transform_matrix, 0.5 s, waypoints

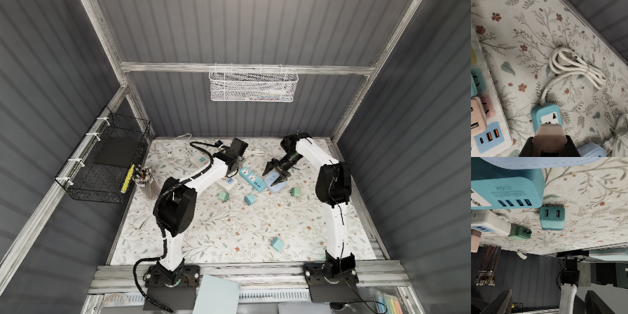R 369 -94 128, -34 66 -67, -85 -52 -8, 62. L 457 65 152, 65 -9 -75, 42 -79 46, 26. Camera -112 80 887, 63 -2 -78, -2 -100 1
right matrix: 0.397 -0.853 -0.340 0.369 -0.545 -0.516 0.660 -0.094 -0.739 -0.077 -0.670 0.128; gripper: 0.062
left matrix: 0.635 0.417 0.651 0.457 0.610 -0.787 -0.092 0.065 0.474 0.456 -0.754 0.152; gripper: 0.026

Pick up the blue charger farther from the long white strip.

right matrix: 0.827 -0.386 -0.407 0.283 -0.225 -0.893 0.389 -0.098 -0.514 -0.230 -0.826 0.116; gripper: 0.063
left matrix: 0.508 0.727 0.462 0.555 0.611 -0.682 0.402 0.230 0.607 0.078 -0.791 0.155; gripper: 0.000
